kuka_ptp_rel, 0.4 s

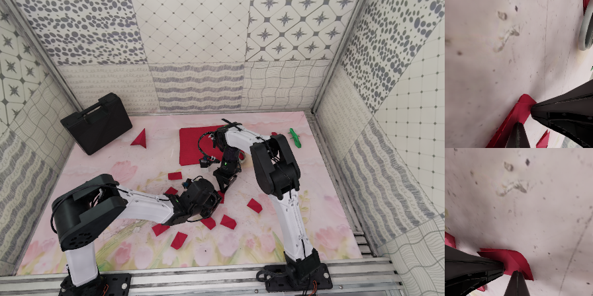R joints 26 131 101 -78 -21 -32, 298 -93 19, -44 20 -88, 70 -54 -47, 0. L joints -57 111 51 18 -8 -95, 269 -76 14, 49 -54 -68, 45 -50 74, 0. Camera -106 -68 794, 62 -3 -79, -5 -100 0

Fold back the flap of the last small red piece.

R: PTP_REL {A1 -2.35, A2 -2.32, A3 -0.96, A4 -0.95, A5 -5.86, A6 0.40}
R: GRIP(16.0)
L: PTP_REL {A1 -0.16, A2 -2.17, A3 1.03, A4 -1.08, A5 -0.19, A6 0.00}
